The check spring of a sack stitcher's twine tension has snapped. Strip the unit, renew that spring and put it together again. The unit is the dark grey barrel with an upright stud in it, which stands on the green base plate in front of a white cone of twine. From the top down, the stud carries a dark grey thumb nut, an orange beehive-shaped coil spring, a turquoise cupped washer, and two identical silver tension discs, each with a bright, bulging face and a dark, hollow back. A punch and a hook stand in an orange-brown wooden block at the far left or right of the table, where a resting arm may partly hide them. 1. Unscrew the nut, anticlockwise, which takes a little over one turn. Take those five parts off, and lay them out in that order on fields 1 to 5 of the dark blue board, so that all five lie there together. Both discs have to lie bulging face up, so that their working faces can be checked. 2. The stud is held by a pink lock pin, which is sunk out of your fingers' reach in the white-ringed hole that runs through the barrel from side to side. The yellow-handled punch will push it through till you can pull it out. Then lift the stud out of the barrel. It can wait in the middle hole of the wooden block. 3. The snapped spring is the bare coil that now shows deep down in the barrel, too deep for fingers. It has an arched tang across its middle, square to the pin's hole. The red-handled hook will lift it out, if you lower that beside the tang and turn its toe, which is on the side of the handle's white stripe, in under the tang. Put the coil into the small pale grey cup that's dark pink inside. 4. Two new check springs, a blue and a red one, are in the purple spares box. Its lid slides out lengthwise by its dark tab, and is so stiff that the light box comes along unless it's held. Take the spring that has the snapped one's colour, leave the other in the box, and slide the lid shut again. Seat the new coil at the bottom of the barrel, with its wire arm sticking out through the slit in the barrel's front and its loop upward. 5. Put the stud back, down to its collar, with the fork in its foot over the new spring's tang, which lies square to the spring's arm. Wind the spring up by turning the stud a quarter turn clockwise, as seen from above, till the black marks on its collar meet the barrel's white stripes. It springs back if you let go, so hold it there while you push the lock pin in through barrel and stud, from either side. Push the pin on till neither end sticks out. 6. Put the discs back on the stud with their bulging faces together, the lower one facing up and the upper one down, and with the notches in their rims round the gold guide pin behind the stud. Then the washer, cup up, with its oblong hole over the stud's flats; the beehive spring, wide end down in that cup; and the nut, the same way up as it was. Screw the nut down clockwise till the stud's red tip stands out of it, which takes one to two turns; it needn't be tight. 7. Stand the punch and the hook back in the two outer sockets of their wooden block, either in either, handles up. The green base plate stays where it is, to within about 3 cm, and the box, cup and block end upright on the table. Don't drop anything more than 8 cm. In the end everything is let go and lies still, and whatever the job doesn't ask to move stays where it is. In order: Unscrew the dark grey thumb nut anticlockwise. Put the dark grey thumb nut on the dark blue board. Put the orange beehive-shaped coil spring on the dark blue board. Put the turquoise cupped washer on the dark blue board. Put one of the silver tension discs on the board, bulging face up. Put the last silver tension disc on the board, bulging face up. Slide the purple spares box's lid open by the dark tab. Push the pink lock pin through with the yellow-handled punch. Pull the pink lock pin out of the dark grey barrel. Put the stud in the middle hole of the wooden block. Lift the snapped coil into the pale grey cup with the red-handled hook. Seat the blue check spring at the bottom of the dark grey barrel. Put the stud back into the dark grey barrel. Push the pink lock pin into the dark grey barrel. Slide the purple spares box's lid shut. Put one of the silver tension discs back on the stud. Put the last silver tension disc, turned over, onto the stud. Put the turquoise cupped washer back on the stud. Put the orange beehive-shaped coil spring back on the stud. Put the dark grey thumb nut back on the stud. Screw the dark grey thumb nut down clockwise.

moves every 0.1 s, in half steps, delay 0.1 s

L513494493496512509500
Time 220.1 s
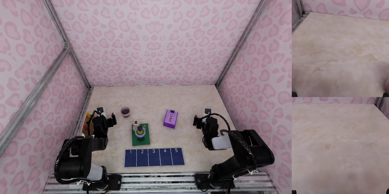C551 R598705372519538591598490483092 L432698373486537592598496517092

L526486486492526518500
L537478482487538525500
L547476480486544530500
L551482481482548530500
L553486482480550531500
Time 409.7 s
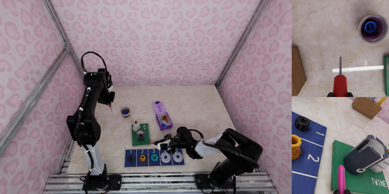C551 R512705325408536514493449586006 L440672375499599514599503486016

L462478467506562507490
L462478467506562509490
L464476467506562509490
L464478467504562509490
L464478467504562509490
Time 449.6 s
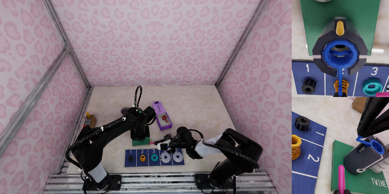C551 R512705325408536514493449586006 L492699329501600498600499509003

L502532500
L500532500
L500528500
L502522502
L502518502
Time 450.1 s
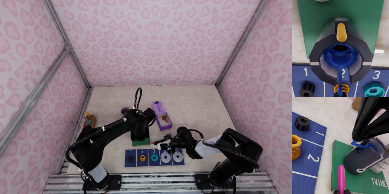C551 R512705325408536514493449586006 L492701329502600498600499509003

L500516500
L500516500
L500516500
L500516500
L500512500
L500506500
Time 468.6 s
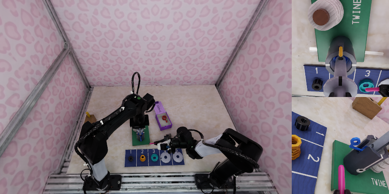C551 R512705325408536514493449586006 L491687340499600499600501509012

hold
L500494500
L500494498
L498494498
L498494498
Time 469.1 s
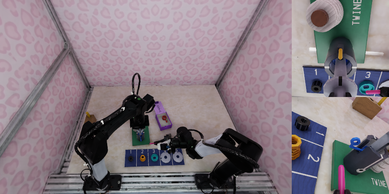C551 R512705325408536514493449586006 L491688340499600499600501509012

L500492498
L500492498
L500492500
L500494500
hold
hold
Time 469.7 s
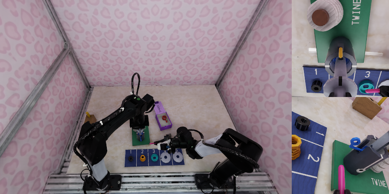C551 R512705325408536514493449586006 L491687340500600500600500509012

hold
L500506502
L502514502
L502520502
L502524502
L503524503
L503524505
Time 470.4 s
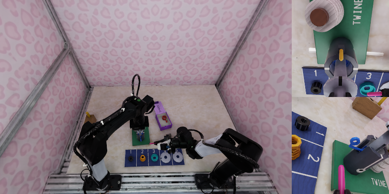C551 R512705325408536514493449586006 L491689340500600499600500509012

L503528505
L503528505
L503522505
L503520503
L503520503
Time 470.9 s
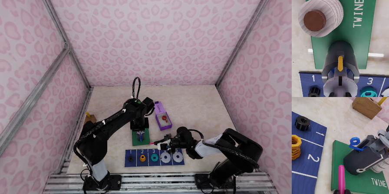C551 R512705325408536514493449586006 L491694340500600500600500509012

L500522502
L500524502
L500524502
L500520502
L500514502
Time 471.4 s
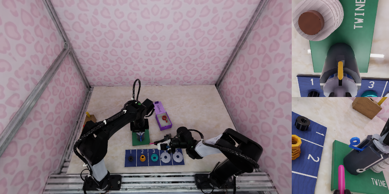C551 R512705325408536514493449586006 L491697340500600500600500509012

L500508502
L500506502
L500506500
L500506500
L500506500
L500506500
L500506500
L500504500
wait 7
R498508519500498500494 L500502500500536502490
R497516535502496502494 L500502500500572502490
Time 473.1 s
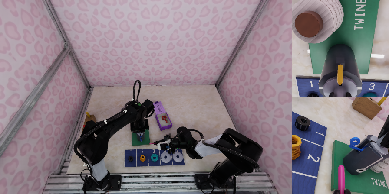C551 R512705325408536514493449586006 L491698340500600500600500508012

R495524550 L500502500500602502490
R492522559504496501494 L500502500500620502490
R490518555505496503494 L500502500501628504490
R489514552505494505494 L500502500501624504490
R493512534505494503494 L500502500500598502490
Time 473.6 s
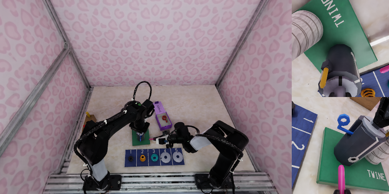C551 R511712336408537514493451587006 L491698340500600501584500445012

R494510528505496503494 L500502500500590502490
R493506524505496503494 L500502500500584502490
R491508526 L500502500500580502490
R495508524 L500502500500564502490
R491504514 L500502500500572502490
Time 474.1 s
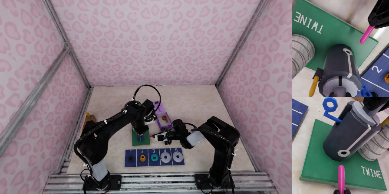C551 R510714340408537514493451587006 L491698340500600501552501415012

R487504505 L500502500500584502490
R486502501 L500502500500582502490
R484504501 L500502500500560502490
R479504498 L500502500500536502490
R479504498 L500502500500520502490
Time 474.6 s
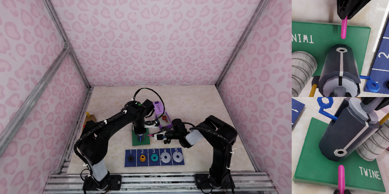C551 R508715341408536513493450586006 L491698340500600501513501401012

R486502501 L500502500498512500490
R493502506 L500502500498508500490
R495502507 L500502500500506500490
R495502507
R495502507
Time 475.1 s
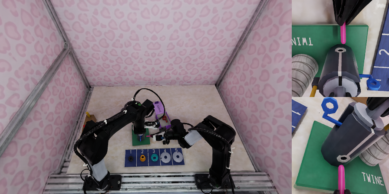C551 R507715341408536513492449586006 L491698340500600501508501400012

R495502505
hold
hold
hold
hold
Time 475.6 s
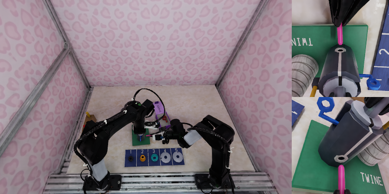C551 R507715342408536514493449586006 L491698340500600501507501400012

hold
R496500499
R494500499
R492498500
R490498500
R490498500
R490500500
R489502498
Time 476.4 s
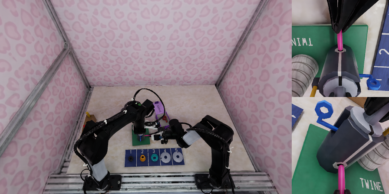C551 R504714342408536513493449586006 L491698340500600501507501400012

R489502498
R491500498
R496500499
hold
hold
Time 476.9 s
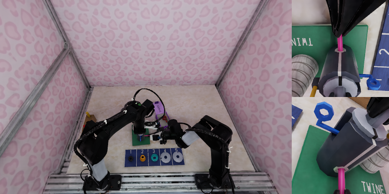C551 R503715341408536514493449586006 L491698340500600501507501400012

hold
R496498499498498500494
R492498500
R487498499
R485496499
R487496499
R487496499
R487496499
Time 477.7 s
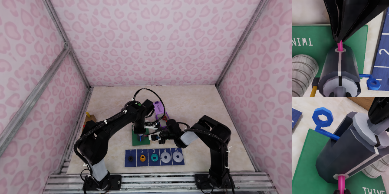C551 R501715341408536513492450586006 L491698340500600501507501400012

R487498499
R487498499
R487498499
R491496498
R496496499
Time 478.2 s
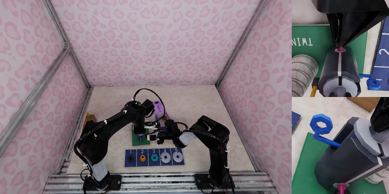C551 R499715341408536513492450586006 L491698340500600501507501400012

R496496499
R496498499
R496498499
R496498499
R498496498
R498498498
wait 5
R498498500500500500514
R498498500500500500514
R500498500500500500512
R504502501
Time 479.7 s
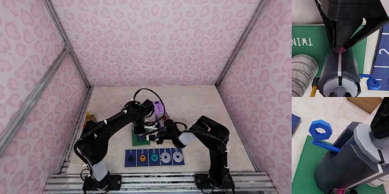C551 R498714341408536513492450586019 L491698340500600501507501400012

R504502501
R504500501
R517502504500504498500
R531504510497508497500
R543506509497510497500
R551506507495512495500
R539498508498510498500
R524490507500506500500
